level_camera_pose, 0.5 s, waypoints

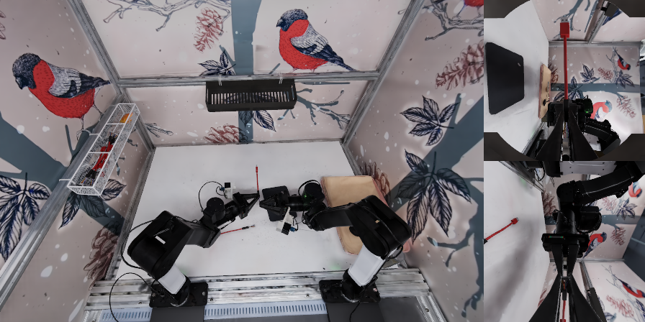R 72 712 371, -100 1 -1, -1 -100 1, 12. L 47 712 402, 85 3 52, 2 -100 2, 7. Camera 891, -1 77 64, 100 1 0
R518678343400501499499400501012 L512678350585503552502400502007

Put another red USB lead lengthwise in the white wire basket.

R518678343400500499500400501026 L512678351586502551501400502000
